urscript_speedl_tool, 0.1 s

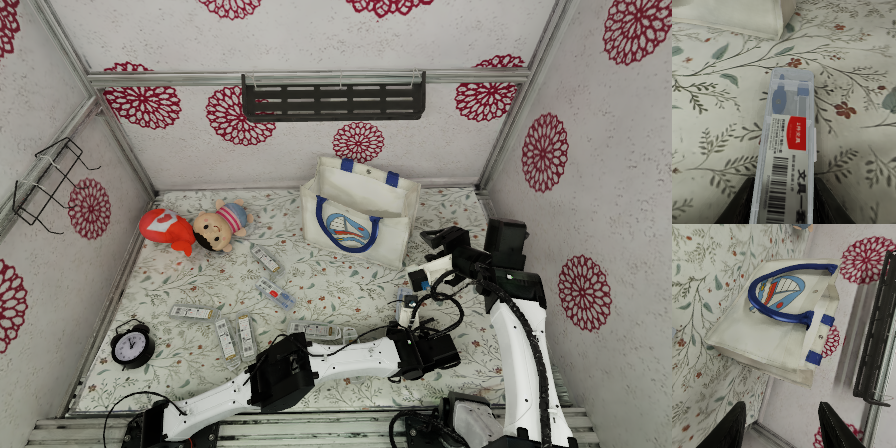R 194 619 441, -50 51 70, -26 -86 44, 53. L 167 879 377, 7 63 77, 100 2 -10, 40. Camera 892, -1 77 63, 100 1 0

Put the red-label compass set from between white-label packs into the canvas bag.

speedl(in_tool([0.000, 0.000, 0.000, 0.00, 0.00, 0.00]), a=5) # right
rq_move(110) # right
speedl(in_tool([0.065, 0.000, -0.049, 0.01, -0.01, 0.02]), a=5) # left
rq_move(255) # left
